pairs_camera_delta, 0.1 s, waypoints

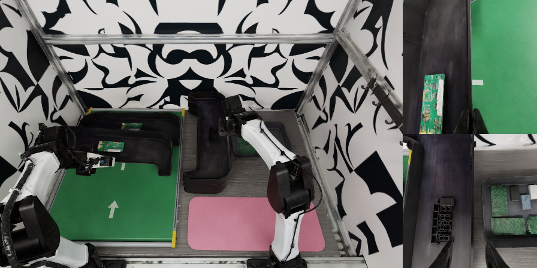R 113 -22 953, -4 6 100, 100 3 4, 37. L -363 103 863, 46 15 87, -5 99 -14, 4. Camera 911, 1 -61 -79

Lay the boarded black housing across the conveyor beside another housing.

R: position x=-2 y=-2 z=+2 rotation rx=+0.8 ry=-0.2 rz=-0.2 grip=-1 | L: position x=+14 y=-5 z=+1 rotation rx=-0.9 ry=+7.6 rz=-2.9 grip=-4
